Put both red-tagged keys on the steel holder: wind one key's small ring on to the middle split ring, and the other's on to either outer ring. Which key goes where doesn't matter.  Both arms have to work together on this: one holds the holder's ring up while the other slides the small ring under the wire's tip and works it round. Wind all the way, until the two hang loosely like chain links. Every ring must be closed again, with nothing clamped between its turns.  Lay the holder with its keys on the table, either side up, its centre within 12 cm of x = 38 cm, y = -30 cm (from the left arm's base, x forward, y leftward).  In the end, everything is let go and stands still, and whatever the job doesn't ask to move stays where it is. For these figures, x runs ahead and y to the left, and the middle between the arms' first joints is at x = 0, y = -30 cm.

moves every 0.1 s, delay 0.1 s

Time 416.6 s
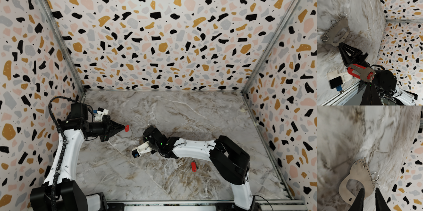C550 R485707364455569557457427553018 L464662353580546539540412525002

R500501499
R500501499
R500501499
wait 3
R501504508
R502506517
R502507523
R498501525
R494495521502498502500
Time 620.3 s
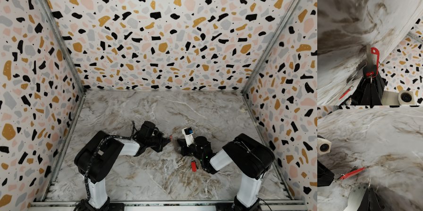C550 R531716368443545569581517555002 L519709362577554534520429567002

R499505501498497494500
R498503502499498497500
R498503502
R498502502
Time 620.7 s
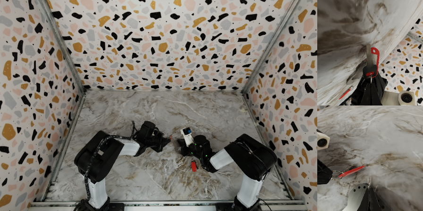C550 R531716368444547568581514557002 L519709362577554534520429567002

R498502502
R498502502
R497502502
R497502501
R498503500
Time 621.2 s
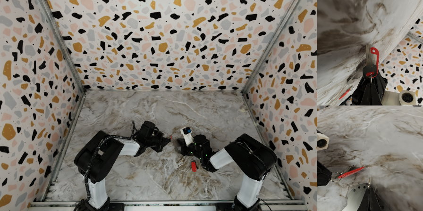C550 R530716369444547568581514557002 L519708363577554535520428567002

R499504498
R500504498
R500504499
R500503499
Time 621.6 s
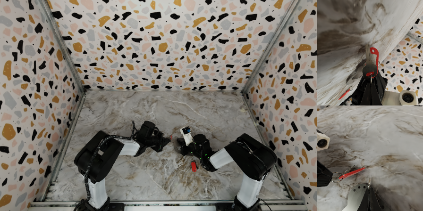C550 R530716369444548568581514557002 L519708363577554535520428567002

R500503499
R500503500
R500503500
R500503500
hold
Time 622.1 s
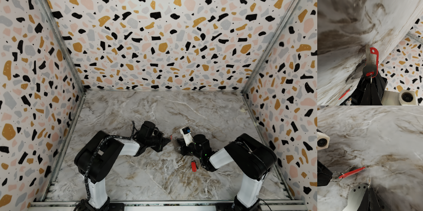C550 R530716368444548567581514557002 L519708363577554535520428567002

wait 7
R500500500
R500500500500500500514
R500500500500500500512
R500500500500500500508
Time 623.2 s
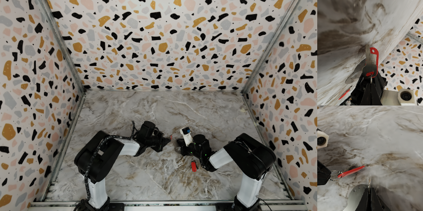C550 R530717368444549567581514557014 L519708363577554535520428567002

hold
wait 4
R502502499499500498500
R503505498497500496500
R504508497495500493500
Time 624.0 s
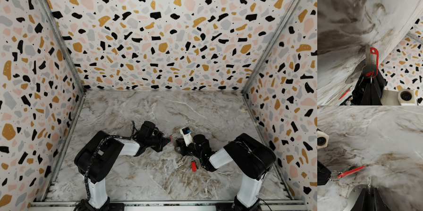C550 R530717368444549567581514557014 L519708363577554535520428567002

R505509496494500491500
R507510493491500487500
R510511491490501484500
R511510490489501482500
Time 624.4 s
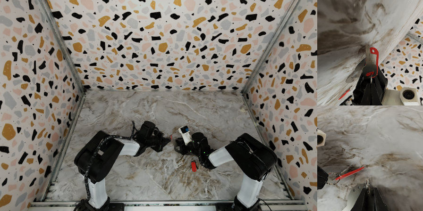C550 R530717369447555565581511557014 L519708363577554535520428567002

R510509489488501481500
R509508489488500480500
R509506489489500480500
R510505488489500480500
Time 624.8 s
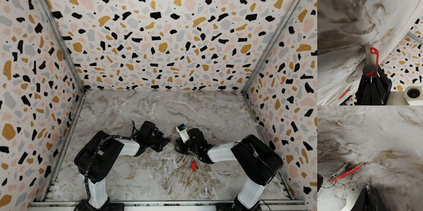C550 R530718370456567560582503557014 L519708363577554535520428567002

R510503488490500480500
R510501489490500481500
R510500490490500481500
R509498491491500483500
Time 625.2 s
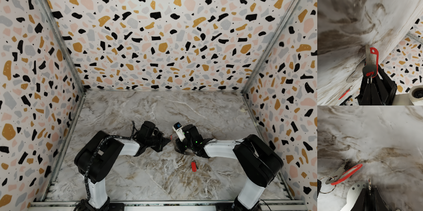C550 R530717369467577554582496557014 L519708363577554535520428567002

R508499492492500484500
R507502491493500485500
R507505491493500487500
R506507492494500489500
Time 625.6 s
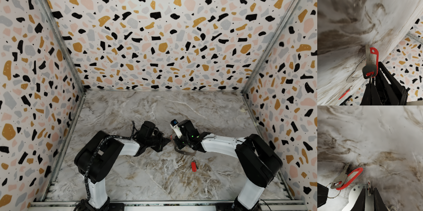C550 R529714370473581552581490557014 L519708363577554535520428567002

R506507492495500491500
R506507493496500493500
R506506492497500494500
R506506493497500495500
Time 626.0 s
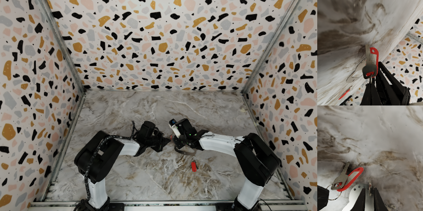C550 R529714370476583550581488557014 L519708363577554535520428567002

R506505493498500495500
R505505494498500496500
R504504494498500497500
R503503496
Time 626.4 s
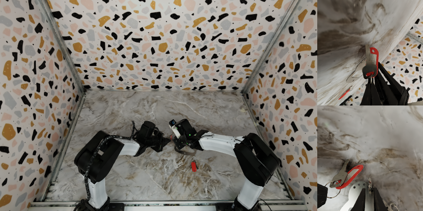C550 R530715369479585549581487558014 L519708363577554535520428567002

R502502498
R501501499
hold
hold
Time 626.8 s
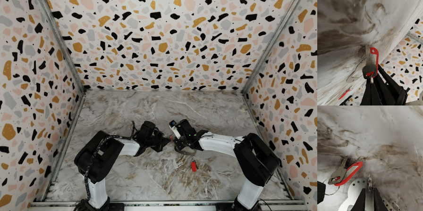C550 R531715369480585548581487558014 L519708363577554535520428567002

hold
R498499501501499502500
R496498502501499503500
R494497503502498507500
R492496504503497511500
R493497503503497514500
R495498502503497516500
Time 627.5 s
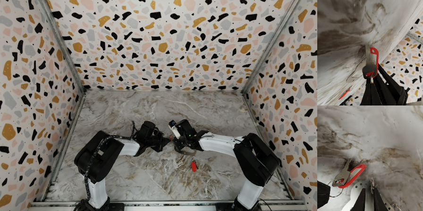C550 R529716368474584548580490559014 L519708363577554535520428567002

R498496503503498515500
R497493504504498514500
R498492502503499511500
R500493500502499508500
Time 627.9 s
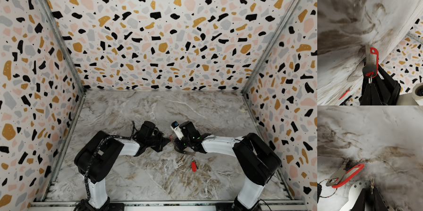C550 R530718369467580549580497560014 L519708363577554535520428567002

R501493499502500506500
R501493499501500504500
R501493499501500504500
R501493499501500504500
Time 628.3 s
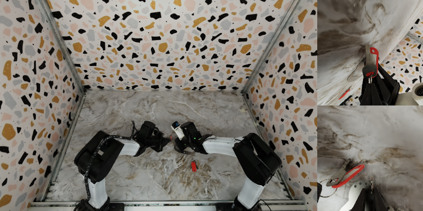C550 R529718369465580550580498560014 L519708363577554535520428567002

R501493499501500504500
R501493499501500503500
R500493499501500503500
R499493501
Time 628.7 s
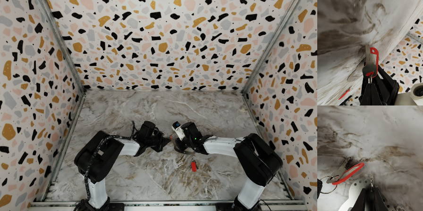C550 R530718369464579549580499560014 L519708363577554535520428567002

R499495501
R499497502
hold
hold
